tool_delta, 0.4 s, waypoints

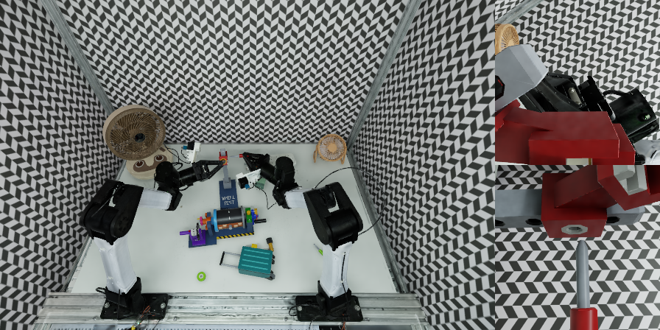R -11 663 588, -75 -1 66, 0 -100 -1, 13. L -106 640 530, 93 -14 33, 6 -84 -54, 41. Camera 871, -1 77 64, 100 1 0

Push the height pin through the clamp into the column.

R503497506501497501487 L500500500500500500488
